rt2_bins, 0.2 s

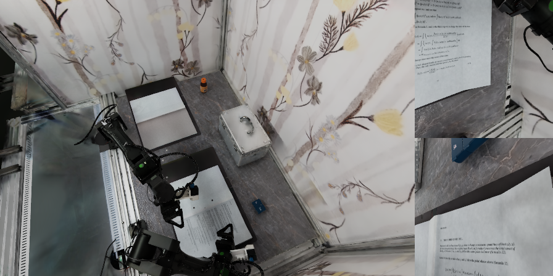R 359 -427 53, 65 54 -53, -6 -66 -75, 95. L 187 -299 174, 14 -68 -72, -1 -73 69, 73. Camera 229 -466 1012, 20 46 -86, 92 -40 0

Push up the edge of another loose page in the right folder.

0 128 136 143 132 130 130 1 129 129 128 128 128 128 58
